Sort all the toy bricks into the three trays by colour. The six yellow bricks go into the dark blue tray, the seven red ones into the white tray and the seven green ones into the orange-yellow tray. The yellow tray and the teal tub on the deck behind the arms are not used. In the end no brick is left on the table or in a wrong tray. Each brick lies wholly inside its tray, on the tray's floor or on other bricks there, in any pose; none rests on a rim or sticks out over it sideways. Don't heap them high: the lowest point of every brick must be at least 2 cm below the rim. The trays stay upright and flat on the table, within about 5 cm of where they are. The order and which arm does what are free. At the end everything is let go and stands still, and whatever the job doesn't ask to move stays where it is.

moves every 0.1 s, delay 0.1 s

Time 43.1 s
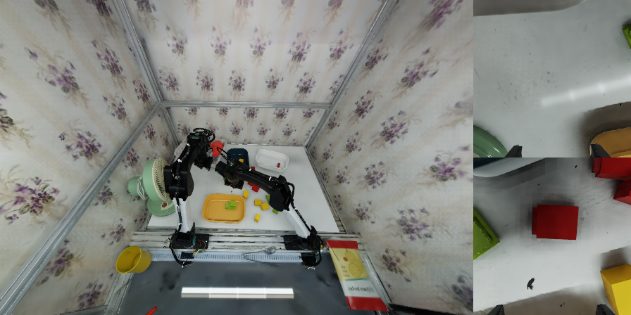C549 R501696365510595528595498470056 L453678381501600500596499472042

R506503518508505498500
R506505516507505498500
R506507515506505498500
R508509514505504497500
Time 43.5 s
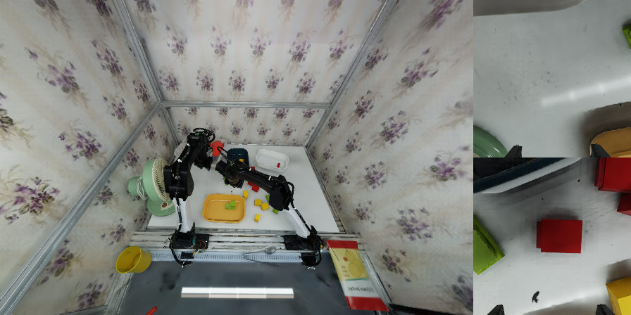C549 R501696367510595530595500469056 L453678381501600500596499472043

R508509512505504496500
R509509511504504496500
R508509510504503496500
R508507510504503497500
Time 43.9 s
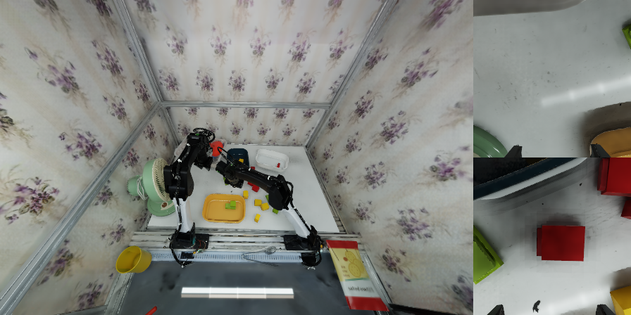C549 R501699368511595530595499468056 L453678381501600500596499472043

R509505509504503497500
R508503509504503497500
R508501509504503497500
R507500509505503497500
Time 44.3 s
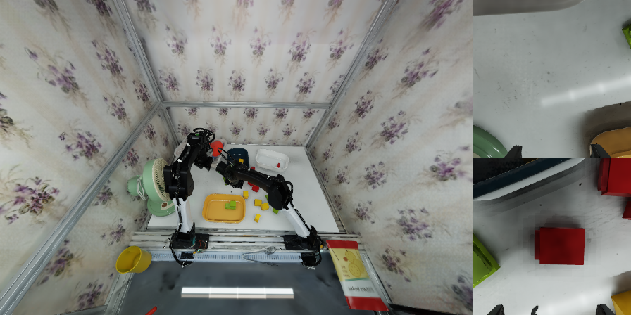C549 R501700368511595530595499468056 L453678381501600499596499472043

R507500509505503497500
R507500507504503497500
R505501505502502498500
R504502502
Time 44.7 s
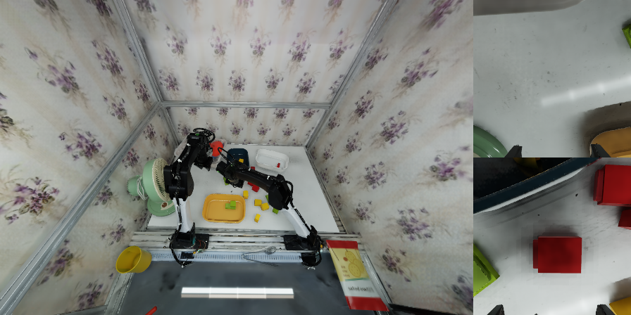C549 R503699370513593533594499466056 L453678381501600499596499472043

R502502500
hold
hold
hold
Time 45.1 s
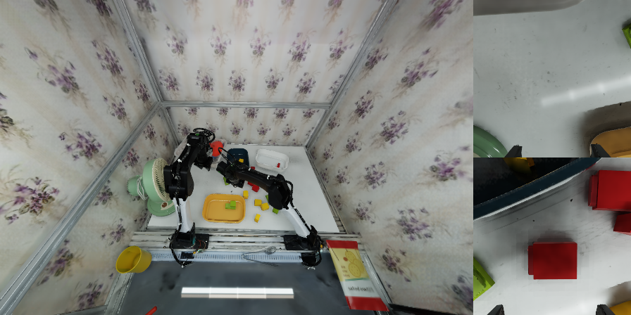C549 R503700370515593534594498466056 L453678381501600499596499472043

R501509504
R503516508
R503518509500500501500
R502517510
R499514509
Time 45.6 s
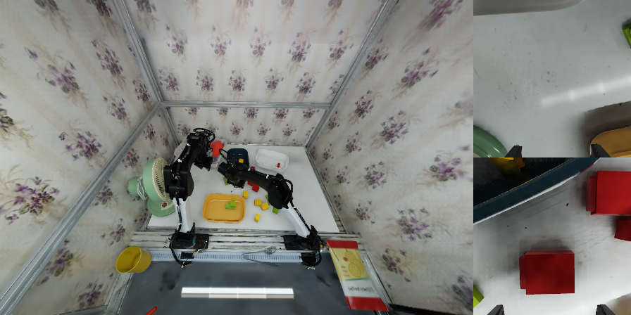C549 R506705372516593533593497464056 L453678381501600499596499472043

R497512508
R497511506
R497510505
R498509505
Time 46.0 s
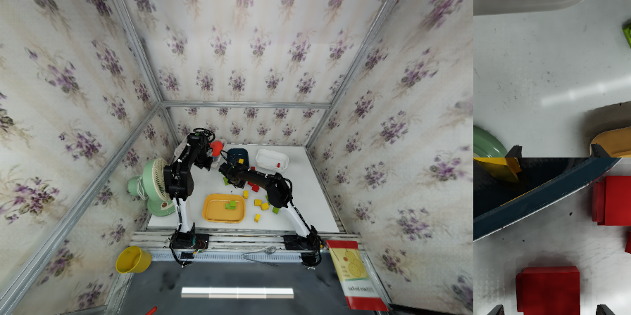C549 R505709374515593534593498463056 L453678381501600499596499472043

R498508504
R499508504
R500508504
R500506502
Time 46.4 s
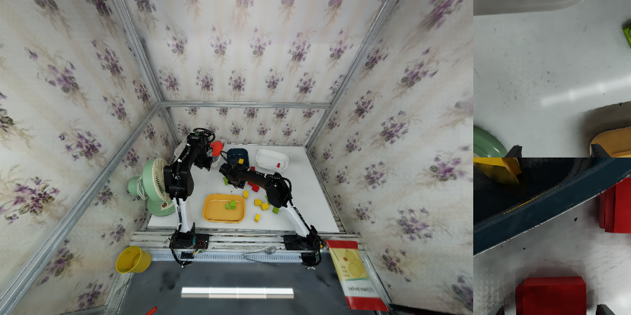C549 R506711375515593534593499464056 L453678381501600499596499472043

R499504501
R498501501
R498501500
R498501500
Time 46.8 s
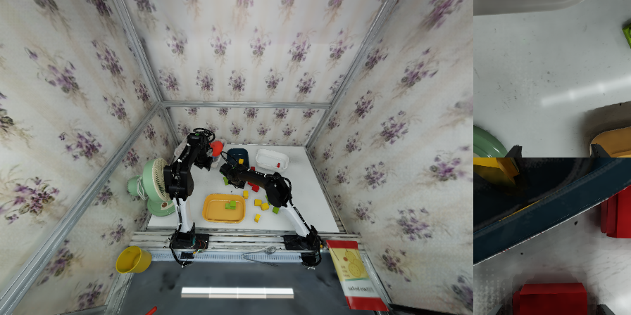C549 R506712375515593534593499464056 L453678381501600499596499472043

R498500500
hold
hold
R499499500500500501460
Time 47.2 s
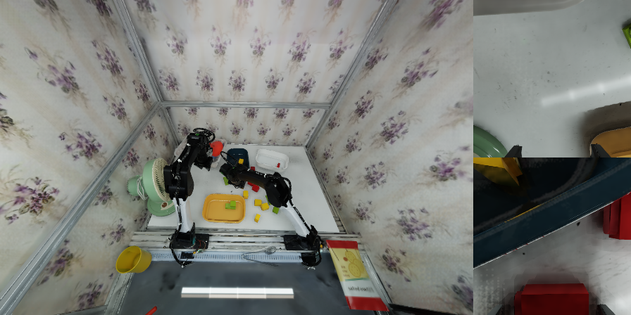C549 R506712375514593534594498465056 L453678381501600499596499472043

R499498500500500501460
R498476500501500502460
R498454501502500503460
R500432503503498504460
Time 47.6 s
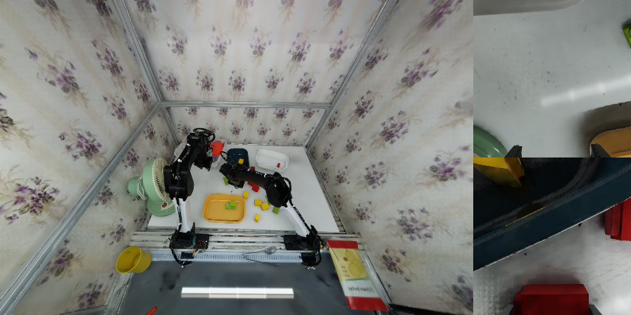C549 R505708376514593535594499466042 L453678381501600499596499472043

R504416504504497504490
R514413508504496503490
R515431505503497502490
R520433507503496502490
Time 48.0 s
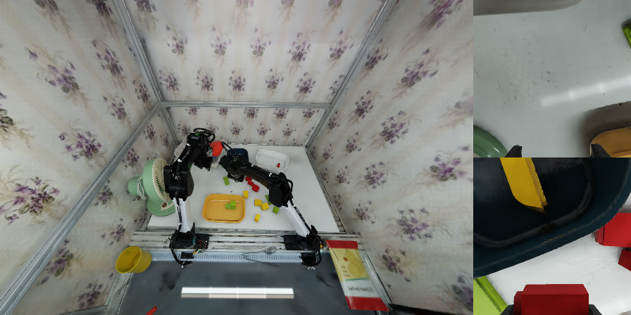C549 R506691380511592538595502468042 L453678381501600499596499472043

R525445511503495501490
R526449518505495502490
R530459525505495503490
R530464529505495503490
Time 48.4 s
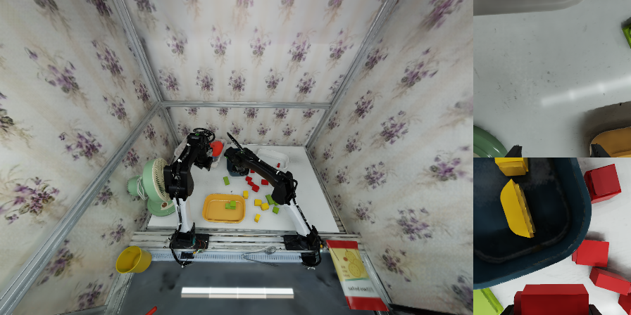C549 R514684385512592538596500471042 L453678381501600499596499472043

R527470529504494503490
R525475529504493503490
R522477530505492504490
R520477531507492504490
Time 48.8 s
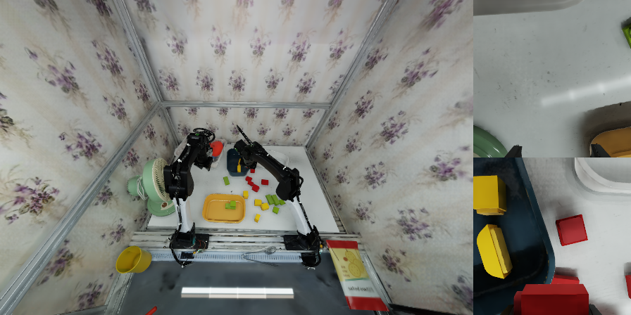C549 R526683397511592538597499474042 L453678381501600499596499472043

R521478532507493504490
R521477532507493505490
R520476533508493505490
R520476534508493505490
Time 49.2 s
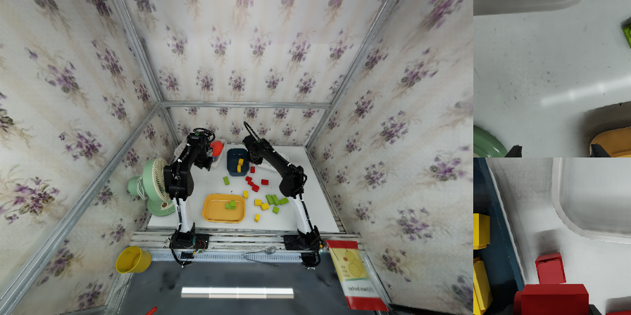C549 R535683405510591539598499478042 L453678381501600499596499472043

R519477536509492505490
R517478536509492505490
R517483537510492504490
R516489538509493503490
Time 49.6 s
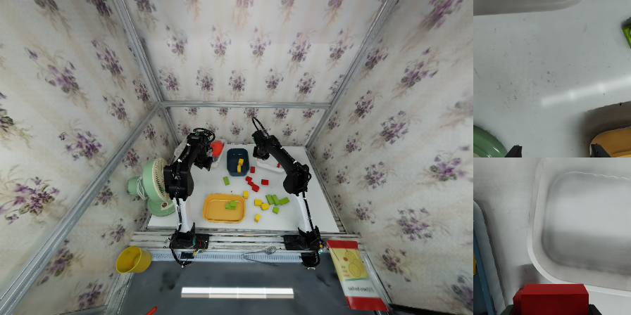C549 R546680416506589545598502483042 L453678381501600499596499472043

R516497538508493503490
R515503538507493503490
R513510535506493503490
R511512533507493503490
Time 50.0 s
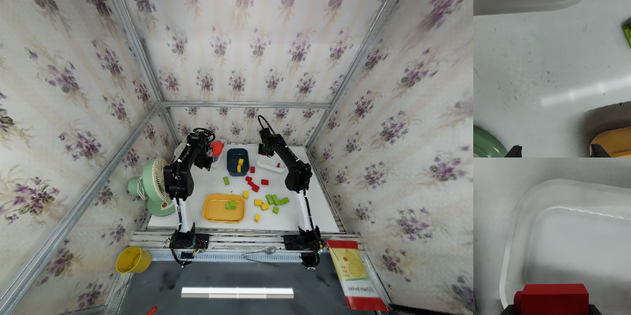C549 R555686426504589546599502487042 L453678381501600499596499472043

R505517529506494502490
R501522525504494502490
R498531520503495502490
R497536517502495502490
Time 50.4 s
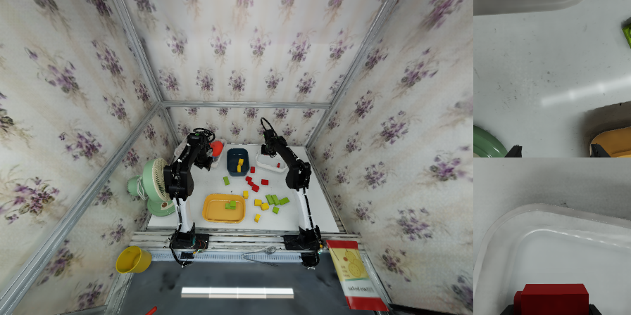C549 R558694431503588547600502490042 L453678381501600499596499472043

R496535514503496502490
R495531514504497503490
R493524512505498503490
R493517511505498503490
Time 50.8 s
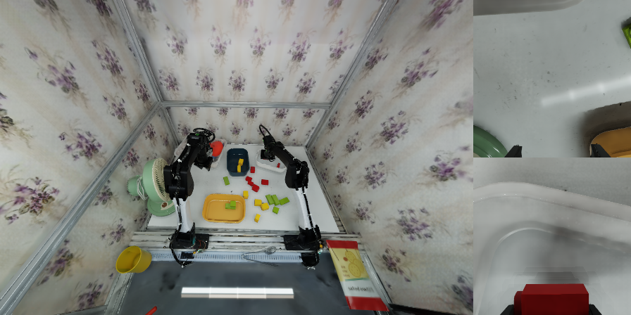C549 R559708432503590544600501493042 L453678381501600499596499472043

R493507511505499503514
R493501510505499503513
R493473509507499504512
R493448507508499504500
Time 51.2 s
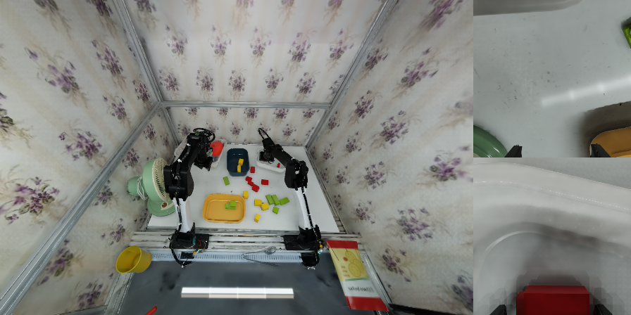C549 R559711433502589545600501493053 L453678381501600499596499472043

R494435498506493500500
R495422490504486496500
R495430490504487497509
R496434482503484496509
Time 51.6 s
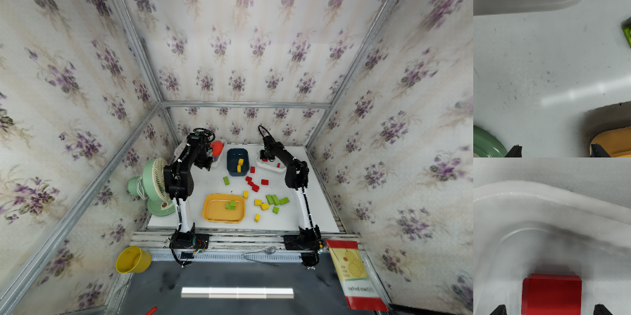C549 R559702431502590544600497501058 L453678381501600499596499472043

R497442474501482494500
R498449464499478492509
R499455459498476491509
R497462457498475492513
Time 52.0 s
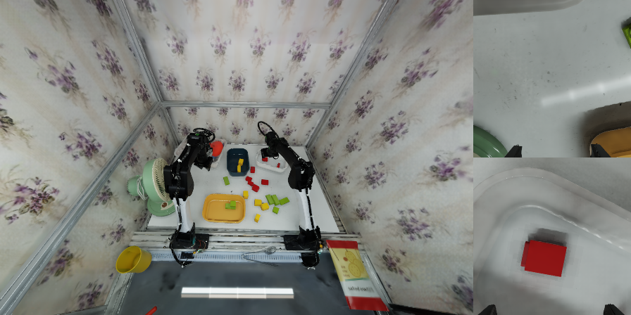C549 R562692421503592540597487521072 L453678381501600499596499472043

R495466458498474492509
R493470459498473493507
R493473460498473493500
R494475460498473494500
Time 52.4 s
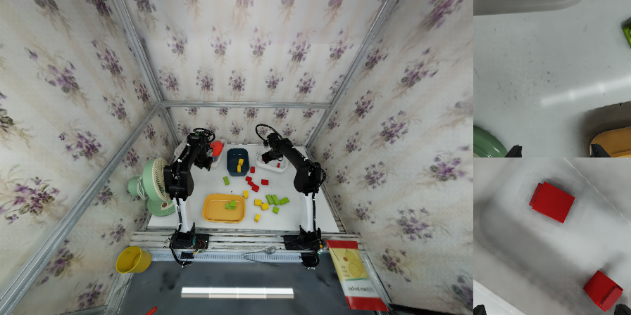C549 R563689409504594533587481545081 L453678381501600499596499472043

R495476460498473494500
R495478461498472495500
R494479461498472495500
R494481461498472496500
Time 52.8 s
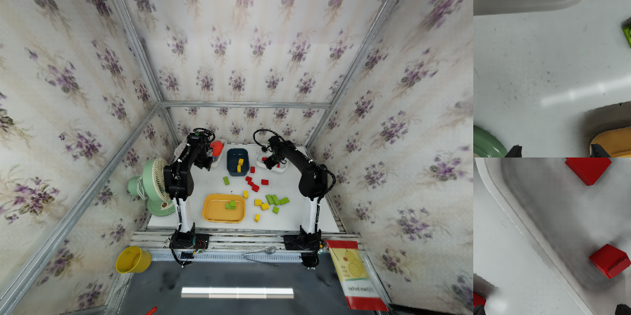C549 R564688398504596528574479564081 L453678381501600499596499472043

R494482460498472496500
R495483460497472497500
R495483460497471497500
R495484459497471498500
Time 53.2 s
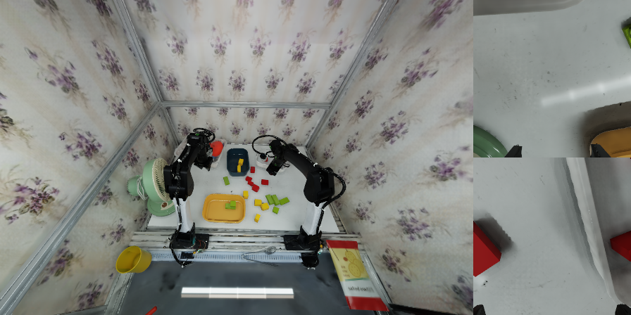C549 R565688386504598521551480584081 L453678381501600499596499472043

R495486458497471498500
R495487457496471498500
R495488457496472499500
R496490456495472499500
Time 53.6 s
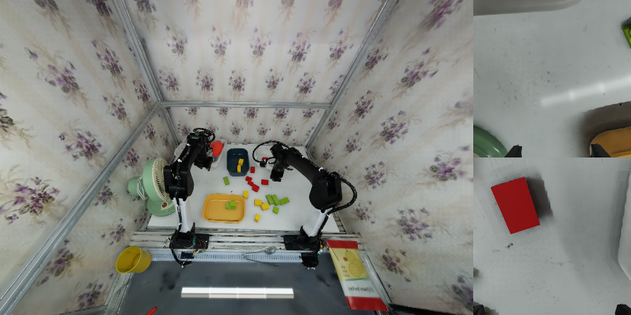C549 R565688376503599517529483594081 L453678381501600499596499472043

R497492454495472500500
R497494453495472500500
R497496453494472501500
R497500453494472501500
